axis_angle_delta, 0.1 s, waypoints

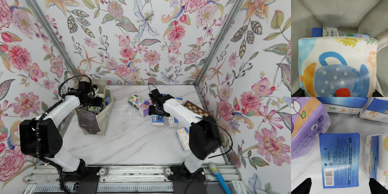R 348 -156 118, 31 -4 -95, -11 -99 1, 94. L 425 300 144, 49 0 -87, -7 -100 -4, 77. Camera -59 -61 793, 64 0 -77, 0 -100 0

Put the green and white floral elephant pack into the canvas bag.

right position: 0.0 0.0 0.0; rotation: 0.78 -0.62 -0.10 0.8; gripper: 9.5
left position: 1.7 0.5 1.5; rotation: 0.03 -0.99 -0.15 5.5; gripper: 7.0
